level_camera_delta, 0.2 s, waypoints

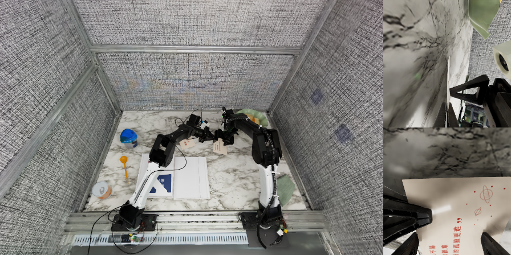R 191 837 579, -31 95 3, 95 31 -10, 72. L 162 838 615, 92 38 -9, 37 -93 -4, 1. Camera 868, 1 77 64, 100 -2 0

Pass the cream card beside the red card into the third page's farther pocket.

R508491495497499500513 L500503500500499502499
